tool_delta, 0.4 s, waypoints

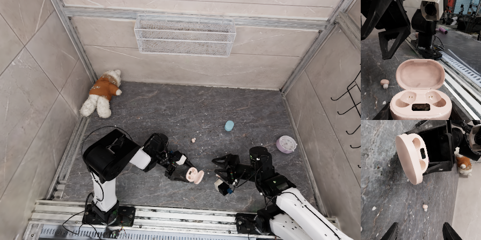R 168 740 266, -78 52 36, -30 -81 50, 50. L 59 779 246, 88 9 -48, -47 -5 -88, 59. Camera 869, 2 83 55, 100 -3 0

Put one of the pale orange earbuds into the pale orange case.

R472468490523478574499 L484503502507495514490
